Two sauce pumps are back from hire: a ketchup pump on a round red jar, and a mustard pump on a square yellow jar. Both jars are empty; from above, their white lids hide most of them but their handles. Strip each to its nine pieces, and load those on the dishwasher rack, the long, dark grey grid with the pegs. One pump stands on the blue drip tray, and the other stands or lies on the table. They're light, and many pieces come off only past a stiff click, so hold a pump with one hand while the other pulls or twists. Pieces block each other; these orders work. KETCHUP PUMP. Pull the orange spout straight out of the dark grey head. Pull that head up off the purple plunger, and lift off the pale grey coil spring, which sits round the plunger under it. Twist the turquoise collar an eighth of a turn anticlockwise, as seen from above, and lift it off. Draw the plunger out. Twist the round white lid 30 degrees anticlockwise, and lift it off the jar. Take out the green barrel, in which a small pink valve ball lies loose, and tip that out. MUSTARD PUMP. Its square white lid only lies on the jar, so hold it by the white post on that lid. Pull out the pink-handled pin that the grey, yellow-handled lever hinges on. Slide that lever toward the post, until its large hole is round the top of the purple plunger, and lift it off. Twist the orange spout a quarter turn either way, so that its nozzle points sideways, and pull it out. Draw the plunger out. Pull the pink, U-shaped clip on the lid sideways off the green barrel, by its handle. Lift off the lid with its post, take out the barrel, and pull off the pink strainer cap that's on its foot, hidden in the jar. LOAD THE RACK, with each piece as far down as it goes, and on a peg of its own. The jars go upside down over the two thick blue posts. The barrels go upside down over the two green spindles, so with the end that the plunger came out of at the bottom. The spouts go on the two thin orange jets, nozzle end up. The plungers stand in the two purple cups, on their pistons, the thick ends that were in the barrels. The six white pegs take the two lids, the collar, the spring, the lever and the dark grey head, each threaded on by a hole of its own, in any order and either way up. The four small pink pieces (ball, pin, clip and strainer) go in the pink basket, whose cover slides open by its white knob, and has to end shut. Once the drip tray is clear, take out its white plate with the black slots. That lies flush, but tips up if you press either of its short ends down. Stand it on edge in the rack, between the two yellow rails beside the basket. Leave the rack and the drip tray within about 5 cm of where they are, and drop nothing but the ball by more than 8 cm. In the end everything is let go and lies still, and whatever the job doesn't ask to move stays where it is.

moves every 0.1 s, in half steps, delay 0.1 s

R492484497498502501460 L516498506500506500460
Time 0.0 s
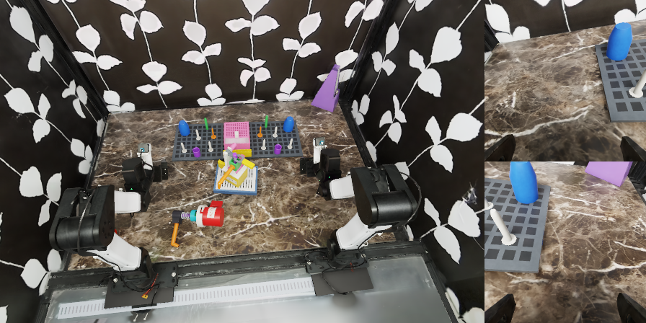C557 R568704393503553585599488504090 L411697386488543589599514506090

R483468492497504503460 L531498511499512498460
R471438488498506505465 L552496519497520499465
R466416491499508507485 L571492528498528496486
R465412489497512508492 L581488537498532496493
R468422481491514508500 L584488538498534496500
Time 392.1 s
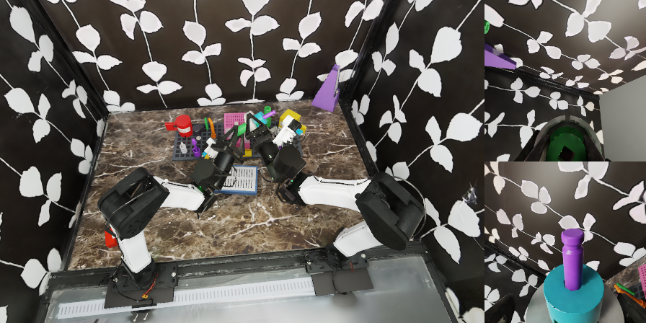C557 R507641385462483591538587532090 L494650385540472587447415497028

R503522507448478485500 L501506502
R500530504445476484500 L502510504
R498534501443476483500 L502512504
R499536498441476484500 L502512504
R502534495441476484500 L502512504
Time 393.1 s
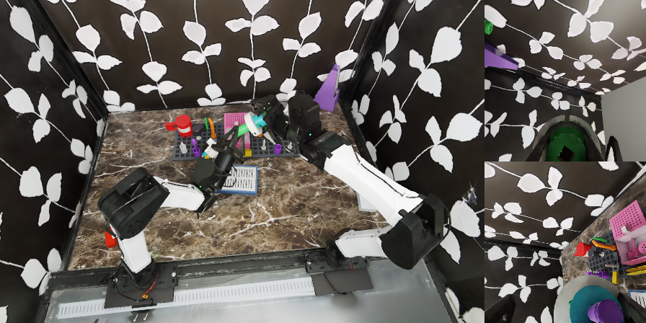C557 R510636388443533575545589495090 L495651385541474587448415499028

R503544492477494492500 L497494499
R504534498484498494500 L497492499
R503526503489500494500 L497492499
R505522507491502495500 L497492499
R505516507494504496500 L497494499
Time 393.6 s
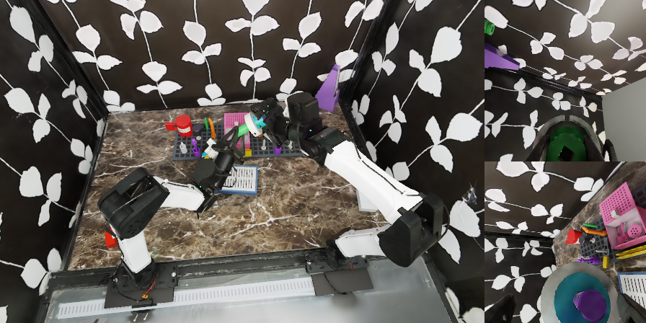C557 R510641386440542568548587489090 L495652385541474587448414499028

R504508505 L497494499
R502500504 L497494499
R502498504 L497494499
R502498504 L498496501
hold
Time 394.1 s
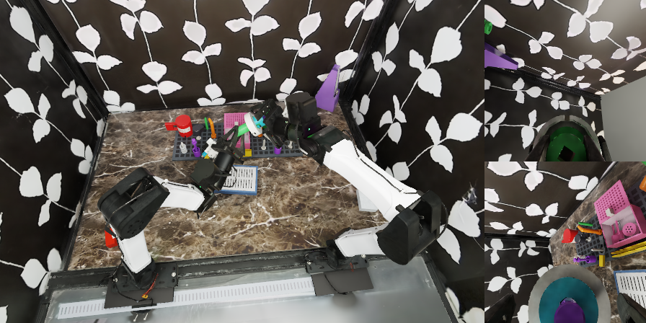C557 R510642386441545567549586486090 L494651385541473587448415498028

hold
hold
hold
hold
R501500502501500502460
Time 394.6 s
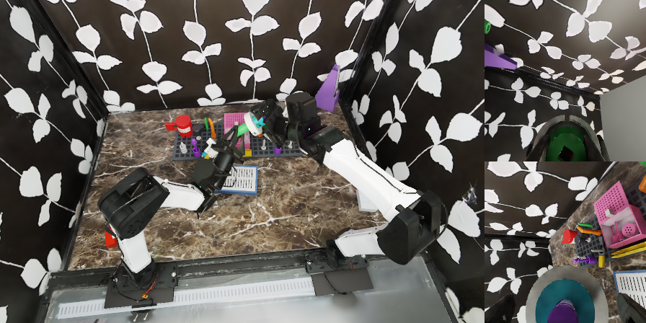C557 R510642386442545568549586486090 L494651385541473587447415498028

R500498500501500502460
R498498501501500502460
R497498499500498500460
R497498499500498500460
R497500499500498500461
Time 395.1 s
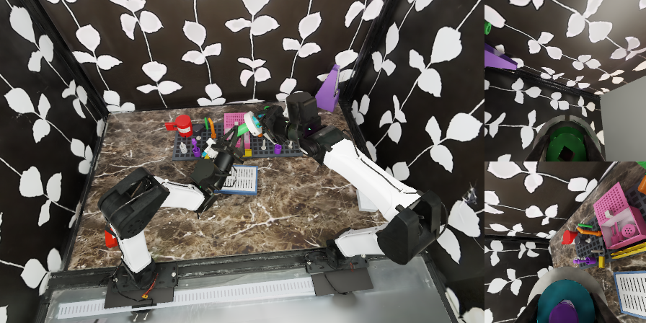C557 R510642386442545568549586486041 L494651385541473587448415498028

R497500499500498500461
R497500499500498500461
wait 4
R500498500507496501490
R500498500512494502490
R499498498523486503490
R499498498535480505490
R502496495544476505490 L503498497
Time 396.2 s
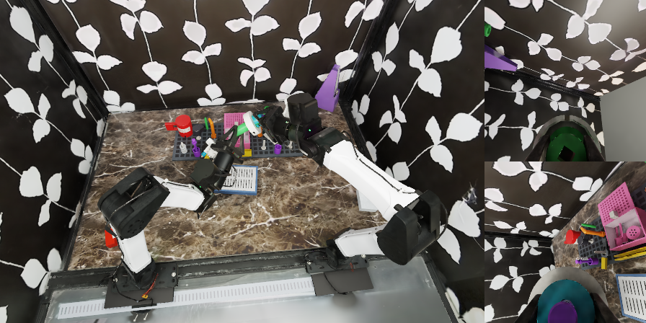C557 R510642387440542568548587490041 L494651385540473588448415498028

R499492494548474505490 L503494497
R499488492551472506490 L502492495
R497486493553470506490 L500490496
R496486491553470506490 L500490496
R496484491553472506490 L498490496
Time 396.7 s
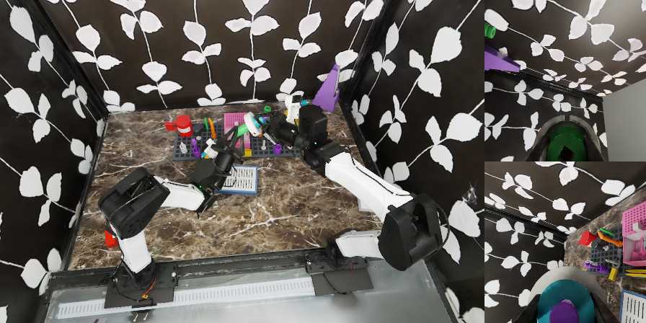C557 R510643387428522566543588518041 L494652385540475588449414499028

R496486491553472508490 L499490498
R497486493553472508490 L499492498
R499488492546476506490 L499492498
R498488490538482503490 L499492498
R501488491527490502490 L501492497
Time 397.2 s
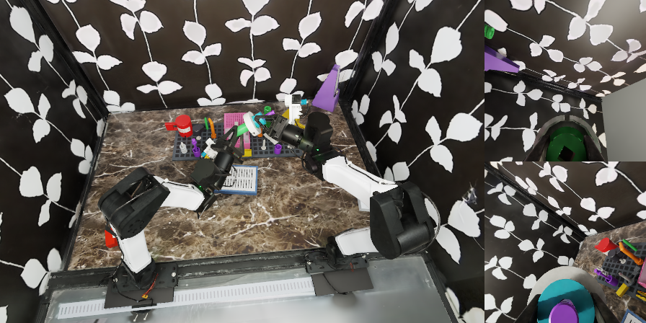C557 R509643387416500554533581550041 L494652385540474588448414498028

R502494490518496501490 L501496497
R504500494509498501490
R505508496 L503504501
R505508496 L503506501
R505508496 L503506501
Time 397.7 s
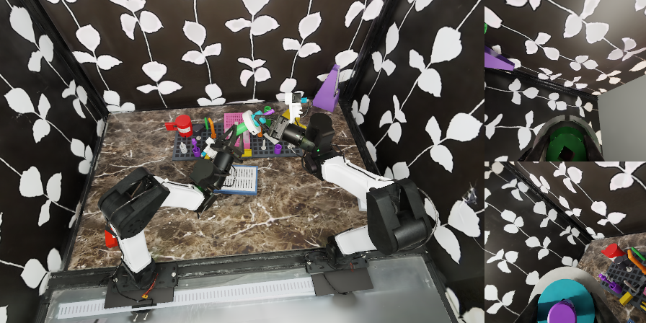C557 R509640387414495551530576558041 L493650385540472587447416497028

R503508497 L503506501
R503508497 L501506502
R502506499 L499504503
hold
hold
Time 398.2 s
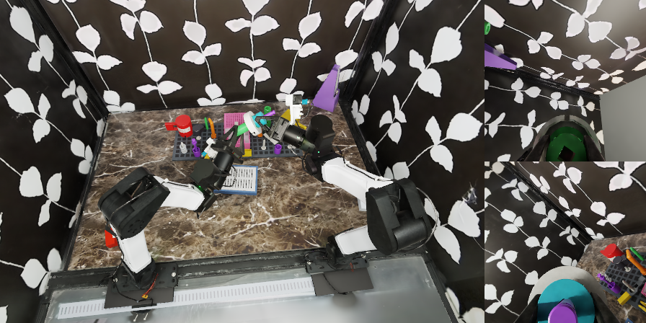C557 R510641386414494551530576558041 L494651385541473587447415498028

hold
hold
R502498499
R504498500
R509494501
R513490501
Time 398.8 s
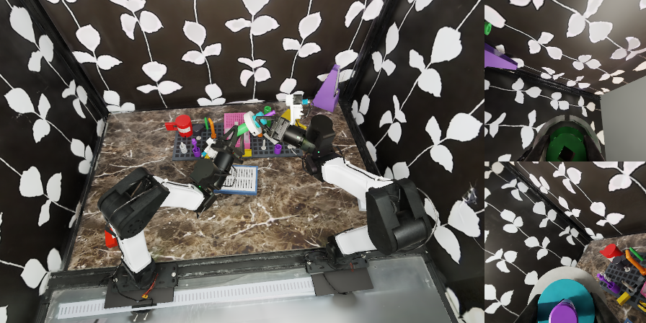C557 R510641387414494552530576558041 L494651385541473587448415498028

R512490502
R513488499
R513486499 L497496499
R513484501 L497496499
R513484501 L495496498
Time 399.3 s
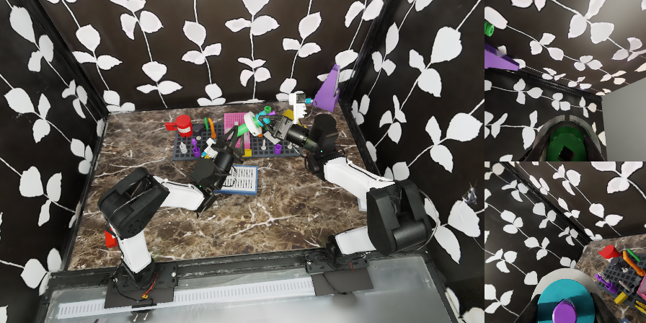C557 R513641387415494552530575558041 L494652385541474587448414499028

R513484501 L493498499
R516482502 L492500497
R517480504 L487502495
R517480504 L482506495
R514478503 L478508494
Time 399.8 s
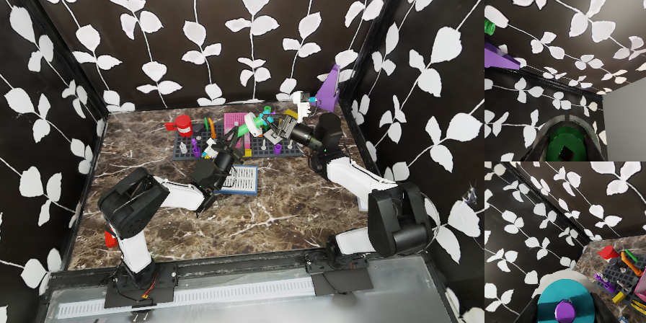C557 R515640387414495552531575559041 L494652385542474587449414499028

R512472502 L476508495
R509470501 L478504494
R511468500 L478504494
R511470500 L480506493
R511466500 L482510493
